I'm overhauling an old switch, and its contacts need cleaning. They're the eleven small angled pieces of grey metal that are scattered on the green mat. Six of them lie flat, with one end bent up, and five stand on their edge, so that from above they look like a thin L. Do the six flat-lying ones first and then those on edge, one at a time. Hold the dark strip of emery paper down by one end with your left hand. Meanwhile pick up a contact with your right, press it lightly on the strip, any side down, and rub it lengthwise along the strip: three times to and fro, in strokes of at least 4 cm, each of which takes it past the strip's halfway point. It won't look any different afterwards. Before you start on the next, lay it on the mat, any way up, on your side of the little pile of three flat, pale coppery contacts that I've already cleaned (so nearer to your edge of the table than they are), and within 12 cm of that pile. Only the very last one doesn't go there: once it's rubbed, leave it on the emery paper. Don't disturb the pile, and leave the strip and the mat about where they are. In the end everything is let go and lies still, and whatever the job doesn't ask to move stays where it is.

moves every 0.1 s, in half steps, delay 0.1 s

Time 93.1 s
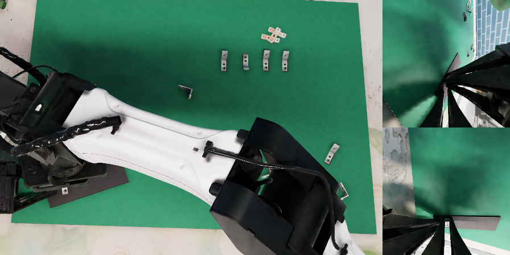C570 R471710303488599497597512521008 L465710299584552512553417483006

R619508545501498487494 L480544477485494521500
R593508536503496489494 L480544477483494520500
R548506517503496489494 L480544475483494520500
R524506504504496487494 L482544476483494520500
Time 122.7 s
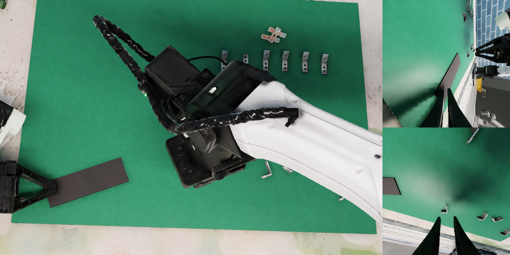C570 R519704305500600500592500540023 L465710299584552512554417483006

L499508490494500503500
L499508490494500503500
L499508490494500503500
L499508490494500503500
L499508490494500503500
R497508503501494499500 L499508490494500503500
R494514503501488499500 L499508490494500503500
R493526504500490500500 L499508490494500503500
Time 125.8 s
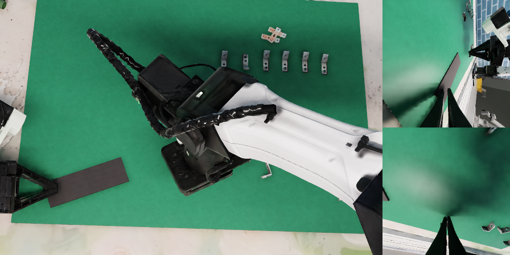C570 R517709305502600498589499545001 L465710299584552512554417483006

R418444503499520507500 L484536479485494516500
R397472496496526507500 L482540476482494518500
R390500492492530506500 L479546473482494521500
R394520491489532506500 L479546473482494521500
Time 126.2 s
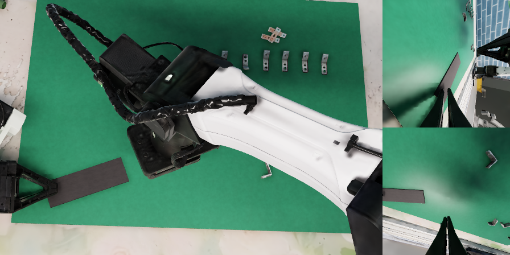C570 R504701308497600501592502539001 L465710299584552512554417483006

R395524495490534507500 L480544475483494520500
R418524498493530507500 L480544475483494520500
R438524497496524507500 L480544475483494520500
R463520497497516506500 L480544475483494520500
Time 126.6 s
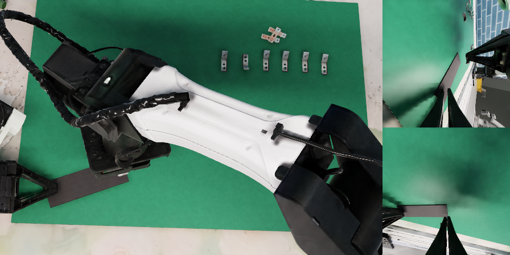C570 R490707307496600497596505527001 L465710299584552512554417483006

R472516500500510506500 L480544475483494520500
R476512502500508506500 L480544475483494520500
R479512502501504504500 L480544475483494520500
R482510499 L480544475483494520500
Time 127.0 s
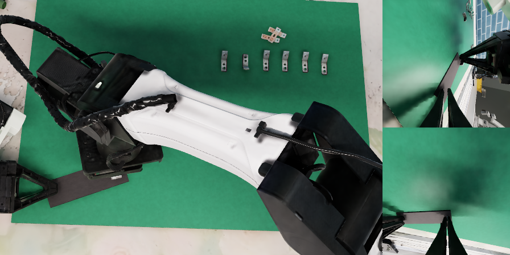C570 R488710307496600496597505522001 L465710299584552512554417483006

R486506497 L480544475483494520500
R486504497 L480544475483494520500
R486504497 L480544475483494520500
R486504497 L480544475483494520500
R486504497 L480544475483494520500
R487504496 L480544475483494520500
R487504496 L480544475483494520500
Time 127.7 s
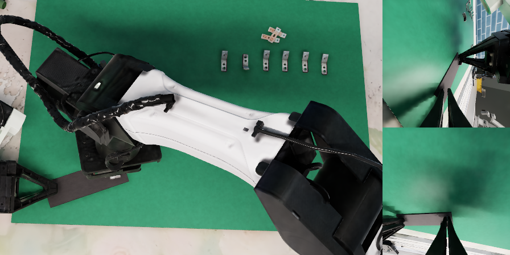C570 R488711307496600496597505522001 L465710299585552512553417483006

R456506485 L480544475483494520500
R426506472 L480544475483494520500
R401506461 L480544475483494520500
R397506454 L480544475483494520500
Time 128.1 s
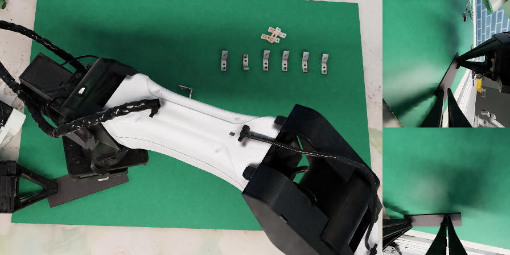C570 R481711306495600497597506522001 L465710299585552512553417483006

R425506462496504501500 L480544475483494520500
R453506470496506501500 L480544475483494520500
R483506483494506500500 L480544475483494520500
R487506484493504501500 L480544475485494521500
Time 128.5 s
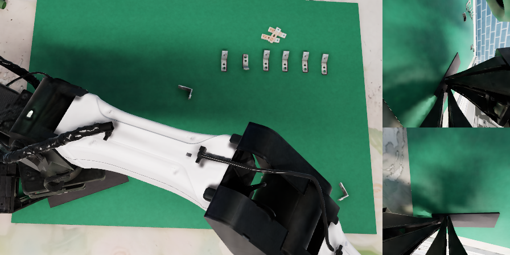C570 R469711302493600499597507523001 L465710299585552512553417483006

R533508504494502500500 L480544475485494521500
R578508524496502499500 L480544475483494520500
R609508535 L480544475483494520500
R633508545496502493500 L480544475483494520500
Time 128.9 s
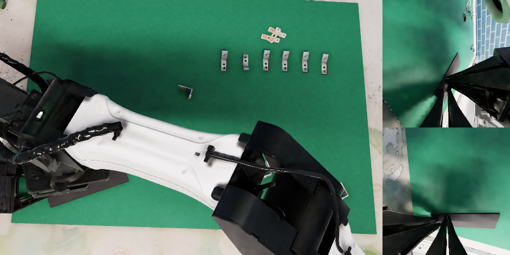C570 R472711302489599498597511522001 L465710299585552512553417483006

R616506542499500490500 L480544475483494520500
R591506531500498489500 L480544475485494521500
R521506501500496489500 L480544475485494521500
R470506479501496487500 L480544475483494520500
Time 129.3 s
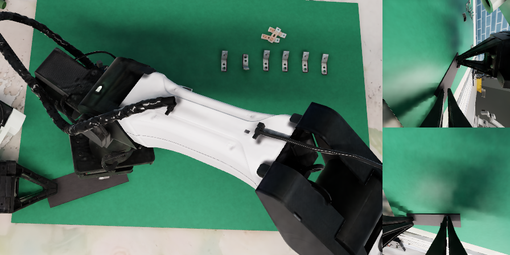C570 R484711307488599496597513520001 L465710299585552512553417483006

R433506465501498487500 L480544475483494520500
R402506451501500493500 L480544475483494520500
R416506454 L480544475483494520500
R445506465497504494500 L480544475483494520500
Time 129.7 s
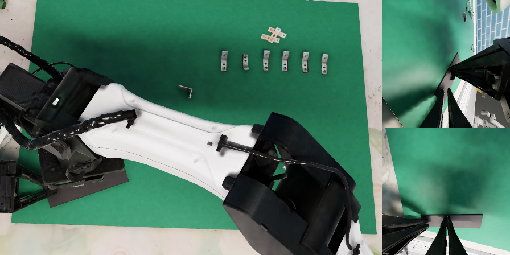C570 R473711303492600498597509523001 L465710299585552512553417483006

R483508483497506494500 L480544475485494521500
R491508492494506497500 L480544475485494521500
R535508510 L480544475485494521500
R581508527 L480544475483494520500
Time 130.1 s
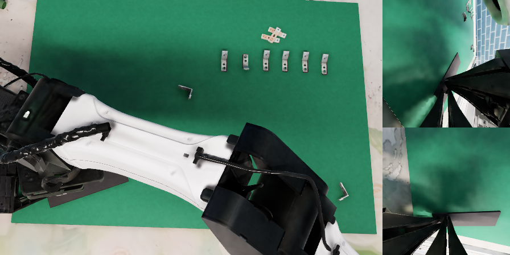C570 R469711301494600498597506522001 L465710299585552512553417483006

R612508538 L480544475483494520500
R633508548496502493500 L480544475483494520500
R613506545499500490500 L480544475483494520500
R586506532501498490500 L480544475485494521500
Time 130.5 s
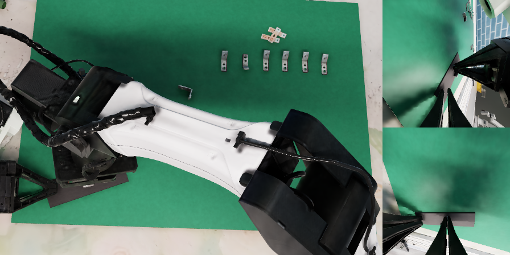C570 R480711305489599495597512520001 L465710299585552512553417483006

R521506501503496489500 L480544475485494521500
R470506479503496489500 L480544475485494521500
R435506466503498489500 L480544475485494521500
R404506455501500493500 L480544475483494520500
